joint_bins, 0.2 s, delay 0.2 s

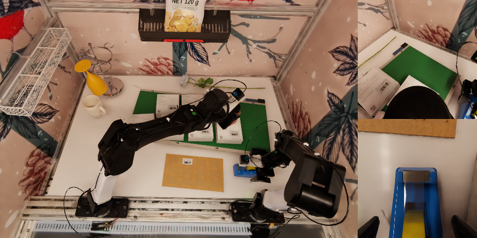R joints -22 81 35 -51 -21 -112, 172 -308 33, 0 38 -93, 100 0 0, 93. L joints -56 118 100 -11 3 1, 333 -201 231, 45 -74 -50, -85 -52 1, 42. Camera -128 10 886, 54 1 -84, 3 -100 1

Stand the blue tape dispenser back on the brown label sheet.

129 128 128 128 128 129 255 128 128 127 128 128 128 1
